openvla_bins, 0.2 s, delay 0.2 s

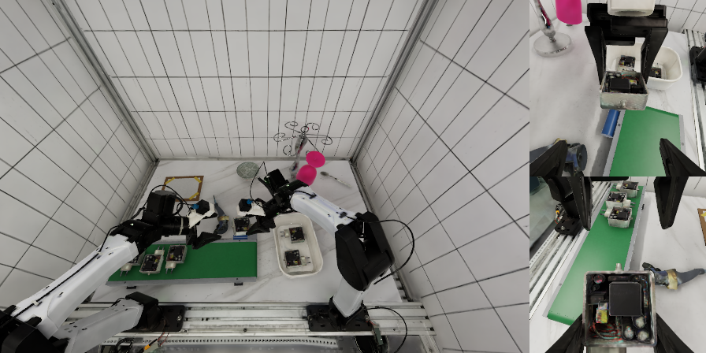R -60 171 688, -77 56 31, -26 -71 66, 59. L -168 168 654, 82 16 55, 30 70 -64, 82. Camera 800, 0 -65 -76

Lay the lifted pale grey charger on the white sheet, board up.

128 128 128 128 128 128 122 128 128 128 128 129 128 223
